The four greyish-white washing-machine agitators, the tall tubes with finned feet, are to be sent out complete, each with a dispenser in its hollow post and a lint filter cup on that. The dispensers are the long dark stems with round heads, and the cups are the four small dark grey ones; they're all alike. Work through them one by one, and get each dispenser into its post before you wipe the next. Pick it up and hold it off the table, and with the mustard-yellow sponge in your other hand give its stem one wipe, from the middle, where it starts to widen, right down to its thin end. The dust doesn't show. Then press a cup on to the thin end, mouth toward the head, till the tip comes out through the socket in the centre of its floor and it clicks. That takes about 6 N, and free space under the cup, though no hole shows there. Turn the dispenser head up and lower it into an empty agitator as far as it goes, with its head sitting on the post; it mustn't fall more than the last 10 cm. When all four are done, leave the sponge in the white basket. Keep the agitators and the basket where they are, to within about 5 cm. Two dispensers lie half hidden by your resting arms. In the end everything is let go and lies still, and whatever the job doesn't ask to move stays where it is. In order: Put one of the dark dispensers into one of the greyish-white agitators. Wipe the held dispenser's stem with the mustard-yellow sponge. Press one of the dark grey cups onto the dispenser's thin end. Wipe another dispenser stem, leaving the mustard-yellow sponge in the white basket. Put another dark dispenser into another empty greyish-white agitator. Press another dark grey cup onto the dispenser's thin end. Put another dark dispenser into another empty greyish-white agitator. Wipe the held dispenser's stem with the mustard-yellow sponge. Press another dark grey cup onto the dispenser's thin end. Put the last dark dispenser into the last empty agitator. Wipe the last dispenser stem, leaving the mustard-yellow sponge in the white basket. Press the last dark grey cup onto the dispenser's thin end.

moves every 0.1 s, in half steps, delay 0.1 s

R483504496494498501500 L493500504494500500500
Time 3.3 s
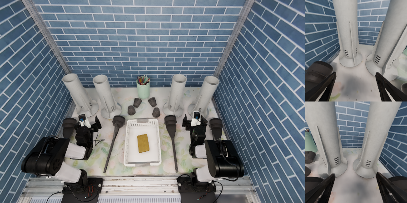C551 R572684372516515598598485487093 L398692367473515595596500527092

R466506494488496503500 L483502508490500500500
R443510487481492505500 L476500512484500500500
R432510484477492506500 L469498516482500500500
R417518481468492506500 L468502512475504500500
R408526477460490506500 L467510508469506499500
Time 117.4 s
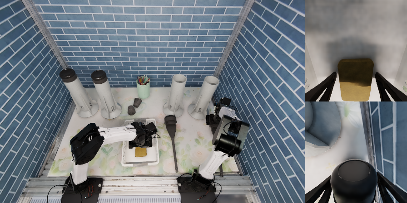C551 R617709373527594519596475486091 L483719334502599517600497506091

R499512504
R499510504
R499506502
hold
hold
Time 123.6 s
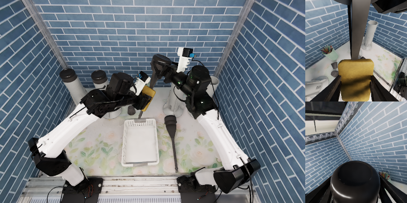C551 R513586375436488576567539563086 L495623358562552559569499428059

R492518502493496498490 L504496501
R492516502495496497490 L502496501
R494516501496496499490 L502496501
R494514501496496499490 L502496500
R494514501 L502496501
R494512501 L500494502
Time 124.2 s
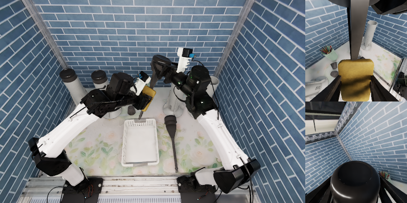C551 R513586375436488576567540563086 L495623358563552558569499427059

R494512501 L502494501
R494512501 L502494500
R494510501 L502492500
R494510500 L500492500
R494510500 L500492500
R494510500 L496510501502500501490
R494508501 L492530500503500503490
R494508500 L488550495
R493500498 L483562490
R495490495 L476568487501498506490
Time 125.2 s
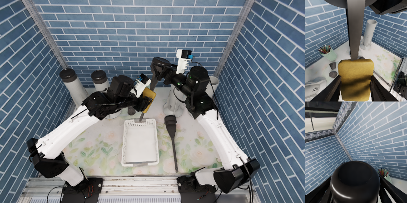C551 R513591376435494575567541562086 L496628358565549558567498426059

R497478497507500504490 L472578486498496509490
R501476498509502504490 L469592481495496514490
R506474500509504504490 L464608480492496516490
R511472501510506506490 L459622477487494522490
R513472501510506506490 L457634476483494525490
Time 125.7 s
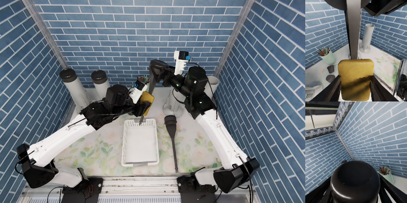C551 R511592375432495573565542563086 L494632356569540561567498426059

R513472501510506506490 L456636474484494527490
R511474501507506504490 L452642473482494527490
R511478501507506504490 L452646471481494530490
R511482501505504503490 L452650471481494530490
R508484500505504503490 L452650471481494530490
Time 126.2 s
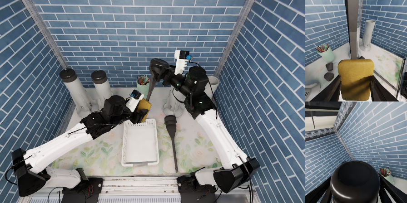C551 R511590376433492574566541564086 L491643353569539561567498426059

R506488500 L451648469480494528490
R504492499 L451646467481494530490
R504494499 L450646465481496530490
R501496498 L447644462481496530490
L444644458481496530490
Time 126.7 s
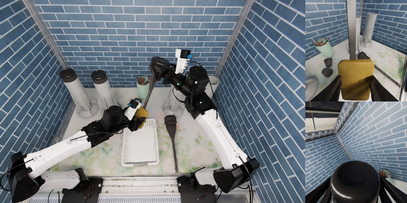C551 R512589376434490575566539563086 L487655350569539561567498426059

L439638453481496530490
L436632450480496528490
L433622445480494528490
R500506500 L430612443482494527490
R500508502 L441594455483494525490
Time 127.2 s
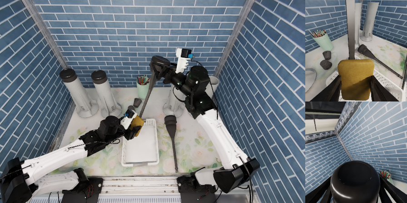C551 R512587375434488574565541564086 L480667343568542560567498426059

R500512502 L451576469485494522490
R499518504498502492490 L462562481487494522490
R500520506500502490490 L465558484487494522490
R500522508500502490490 L465556484486494520490
R500522508500502490490 L465556484486494520490
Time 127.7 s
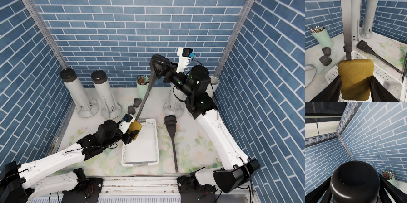C551 R512585374434487574563543565086 L479670341567544559567498426059

R500522508498502490490 L468550485488494519490
R502522508496502493490 L474538488491496515490
R502518508495502495490 L484526492493496512490
R502514508 L490518494496498507490
R500510506 L495510497
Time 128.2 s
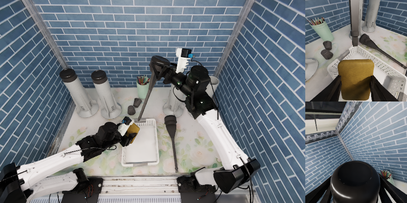C551 R512587375433490574565540564086 L475676339562552559569500428059

R499508504 L500504498
R499506504
R499504504
R499502504
R499502502
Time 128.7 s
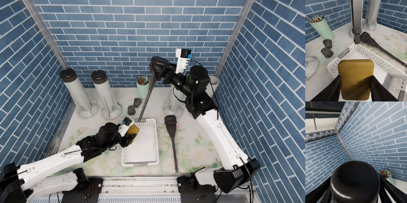C551 R512588375433490574565541564086 L474677339561553559569501428059

hold
R521510511494506510490 L485492498494498501490
R543518522490512519490 L468488496489494507490
R567524531487520530490 L448494507479488514490
R585512528489526540490 L439496521471480517490
R594494522493528547490 L426514533460474522490
R599482519498528550490 L421538532449472527490
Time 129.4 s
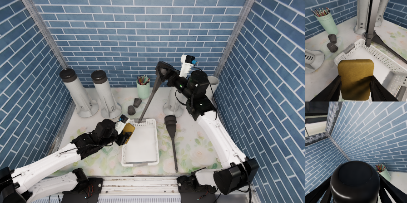C551 R523601382444495582566557549086 L465676342551562559576499435059

R599480519498528552490 L412562526442472531490
R597486519498528552490 L408570521438472532490
R596492520499528554490 L409572516437472530490
R596494520501528553490 L413572515435474528490
R597494519501528553490 L421576515437476528490
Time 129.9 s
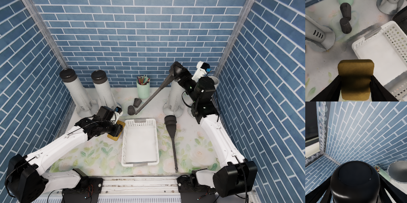C551 R542608389463490592555578531086 L447688350523588541590497456059

R599492519503528553490 L426578516436478526490
R593494518504528550490 L442590508446484522490
R587500520503526547490 L453598503455488517490
R573504519504522540490 L471596493471494509490
R563506520505518536490 L484590494483498504490
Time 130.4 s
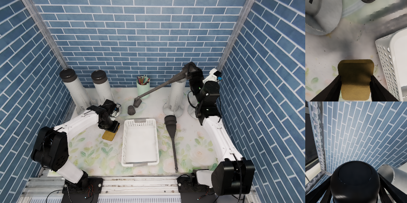C551 R559612392483486597536591520086 L437706354507599513595498468059

R541502515504512526490 L492574494492500500490
R525494508506508515490 L495566497
R513486503506504509490 L496542501
R510484500507504504490 L496526501
R508486500507504504490 L496514499
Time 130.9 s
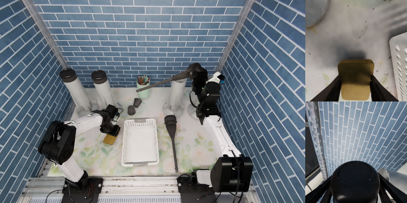C551 R563614393488485598528594517086 L436716354506599513595498469059

R508486500507504502490 L494514493492500500490
R506488500507502502490 L491514490490500500490
R505494503 L491514488490500500490
R502498501 L493512489492500500490
L496506491494500501490
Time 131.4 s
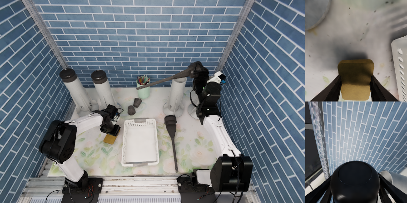C551 R564612393490482598527594520086 L436717355506599512595498469059

L498504492
L499502494
L501502496
hold
hold
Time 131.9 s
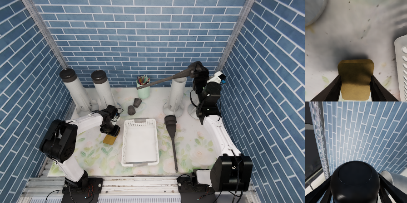C551 R564612393490481598527594521086 L435718354506599511595498469059

hold
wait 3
L500498502500500500528
L500498502500500500528
L500498502500500500523
hold
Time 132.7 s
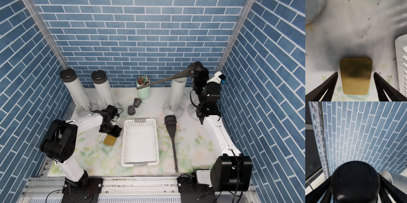C551 R564613394490482598527594520086 L435718354506599510595498469085

hold
L501498504
L501468504
L501438504
L501394506504500499500
L501362504508498498500
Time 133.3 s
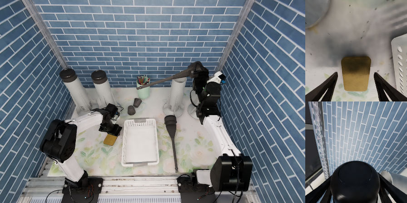C551 R564613394490482598527594520086 L436712355505599510595498469085

L509370520527492491500
L515398537542484486500
L522436548550478479500
L528452565558474475500
L536452580563472472500
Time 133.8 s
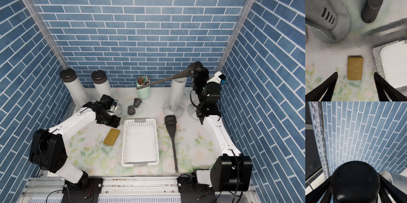C551 R564613394490482598527594520086 L439694361513594531597495476085

L542440595568468469500
L550430611569464464500
L556428620569462462500
L572464616553474481500
L584512605533486500500
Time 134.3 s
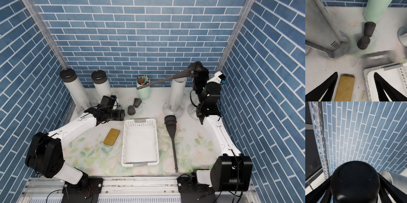C551 R564613394490482598527594520086 L448688377520576562598484488085

L575552587514496515500
L557556572509502520500
L530540565510502516500
L517532562514502513500
L508510548514500507500
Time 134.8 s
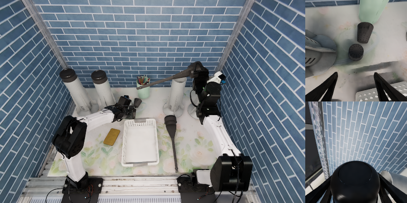C551 R564613394490482598527594520086 L460705388513580559599495485085

L504492534515500502500
L504476526515498501500
L504472526516498500500
L504474524515498501500
L503476522515498501500
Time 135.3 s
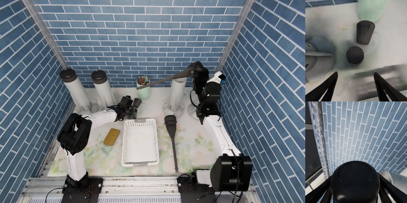C551 R564613394490482598527594520086 L460706390512579560599497485085

L502480518510498500500
L501484512508498500500
L500490506
L500496502
hold
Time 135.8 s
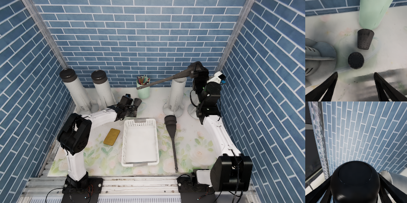C551 R564613394490482598527594520086 L460704393511576565599498486085

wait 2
L502512508
L503522520498502499500
L505532528
L506542532
L501536522
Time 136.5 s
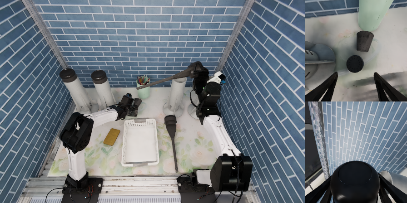C551 R564613394490482598527594520086 L462706396511575565599498485085

L501532520
L503526520
L505526521
L502526518
L501526514
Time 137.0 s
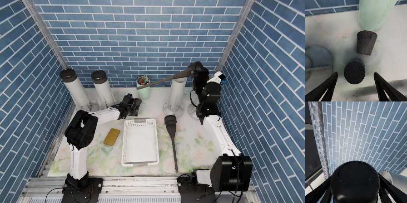C551 R564613394490482598527594520086 L462710399511575565599499485085

L501524514
L501524514
L501526514
L500526510
L500522508
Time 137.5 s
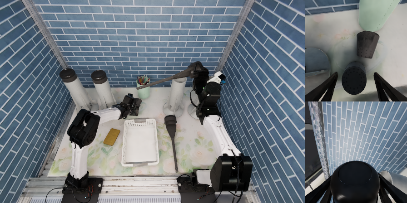C551 R564613394490482598527594520086 L462713401511575565599499485085

L501516504
L501512504
L500512502
L500514502
L498514500
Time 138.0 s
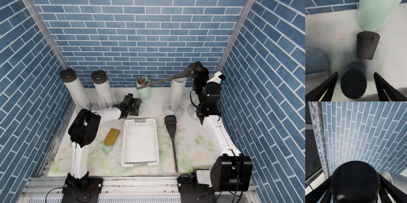C551 R564613394490482598527594520086 L462713402512575565599498485085

L498512500
L500504500
hold
hold
hold
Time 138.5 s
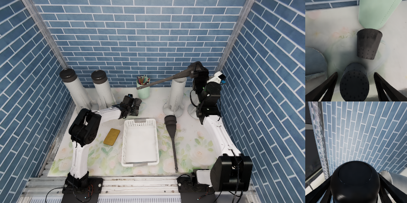C551 R564613394490482598527594520086 L462715402512576564599497485085

hold
L500500500500500500460
L500500500500500500460
L500500500500500500460
L500500500500500500460
L500500500500500500460
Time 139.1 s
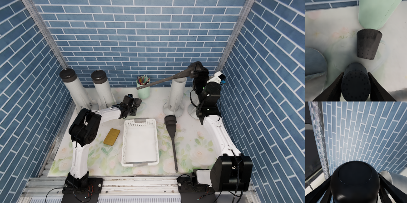C551 R564613394490482598527594520086 L462715402513576564599497484054

L500500500500500500460
L496468491
L491436482501500498490
L492396469506496482490
L495358462512494464490
L502356458517490444490
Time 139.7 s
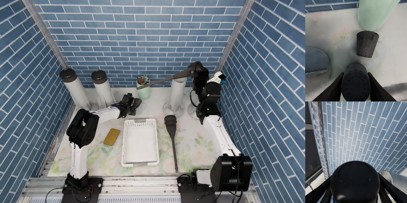C551 R564613394490482598527594520086 L462705400516574565598492484054

L507378461517488434490
L513408462513488427490
L520418464514490422490
L522408464517494418490
L522392466520496415490
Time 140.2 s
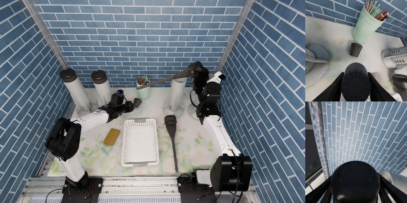C551 R564613394490482598527594520086 L462690392537558572589455490054

L520378466523498412490
L518372465523498412490
L512372464522500412490
L507372463522500412490
L498372466522502412490
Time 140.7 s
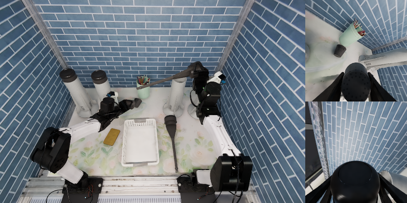C551 R564613394490482598527594520086 L465675386555528579558420488054

L491372465520504413490
L483370463520506415490
L478368460520508415490
L476370454521512419490
L475374450520514421490
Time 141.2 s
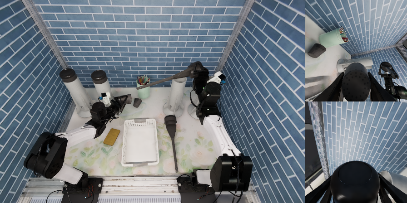C551 R564613394490482598527594520086 L462659383560494580515403482054

L491380449520516429490
L506384449519518434490
L536402460515516453490
L557424472511512468490
L565442486507506480490
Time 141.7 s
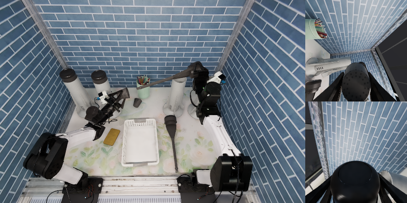C551 R564613394490482598527594520086 L466644378560469574481405476054

L558454500505500486490
L549468506502496491490
L545474507500496494490
L545480507
L543484506
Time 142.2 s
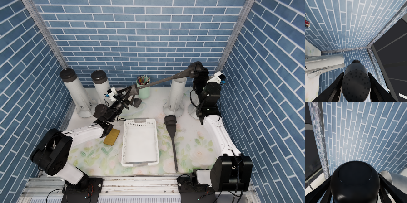C551 R564613394490482598527594520086 L478637379560464572475407474054

L536488505
L530490505
L517494502
L508498500
L503498497
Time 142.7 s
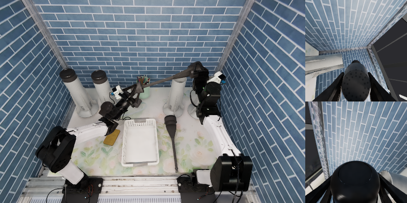C551 R564613394490482598527594520086 L483635380559464572475407474054

L503498497
L505498497
L505496495
L503496495
L500496498
